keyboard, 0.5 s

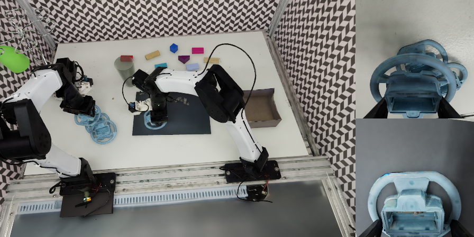R -99 814 438, -10 99 -3, -13 2 99, 79. L -379 749 415, 0 100 -1, 98 -1 -19, 59. Camera 836, -2 89 46, 100 2 0

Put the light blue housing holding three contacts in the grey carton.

R> f2 L> x7
